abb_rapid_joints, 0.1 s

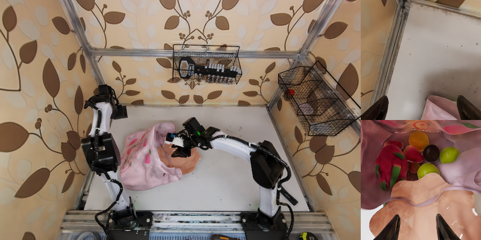R joints 45 114 87 -28 -31 -33, 292 110 139, 0 72 -70, 100 -2 -2, 46. L joints 14 116 110 -57 0 0, 478 429 188, 44 11 -89, 25 -97 0, 86. Camera -140 83 917, 63 -1 -77, 0 -100 1
T_ROB_R: MoveAbsJ [44.8,114.2,87.5,-27.7,-31.0,-33.4], vmax, fine, tool0;
T_ROB_R: g_MoveTo 46.3;
T_ROB_L: MoveAbsJ [13.8,115.9,110.2,-57.2,0.3,0.3], vmax, fine, tool0;
T_ROB_L: g_MoveTo 85.7;

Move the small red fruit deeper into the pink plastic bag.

T_ROB_R: MoveAbsJ [45.0,112.6,87.1,-27.9,-30.9,-33.6], vmax, fine, tool0;
T_ROB_R: g_MoveTo 45.8;
T_ROB_L: g_MoveTo 86.1;
